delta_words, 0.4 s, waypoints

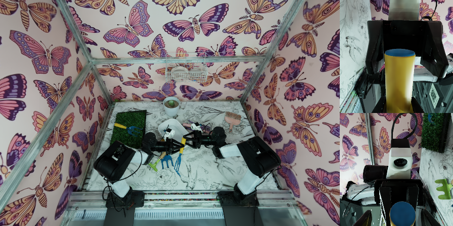R 79 721 393, -100 0 4, 0 100 0, 53. L 60 727 349, 100 2 -3, 2 -100 2, 22. Camera 905, -1 77 63, 100 1 0

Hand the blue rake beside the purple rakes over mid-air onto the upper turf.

R right 21 down 6 away 3 tipaway 4 tipright 3 open 1 L left 54 up 1 away 14 tipnear 3 ccw 7 tipleft 5 close 22
